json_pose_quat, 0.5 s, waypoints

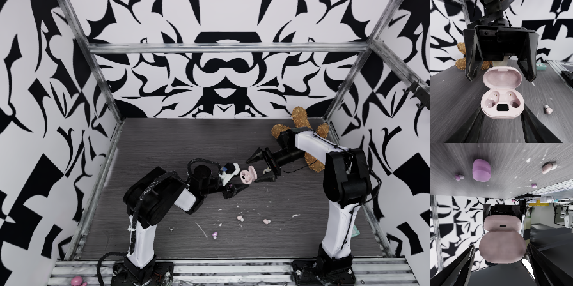R 317 -83 163, -28 91 -32, -95 -31 -4, 81. L 305 -50 117, 26 -96 -13, -96 -27 2, 57. Camera -115 73 879, 62 -1 -78, -1 -100 1
{"right": {"position": [0.317, -0.083, 0.163], "rotation": [0.356, -0.662, 0.469, 0.464], "gripper": 0.081}, "left": {"position": [0.305, -0.050, 0.117], "rotation": [0.404, 0.601, -0.450, 0.522], "gripper": 0.057}}

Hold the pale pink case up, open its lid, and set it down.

{"right": {"position": [0.316, -0.102, 0.178], "rotation": [0.295, -0.741, 0.482, 0.363], "gripper": 0.082}, "left": {"position": [0.297, -0.031, 0.110], "rotation": [0.357, 0.675, -0.416, 0.494], "gripper": 0.051}}
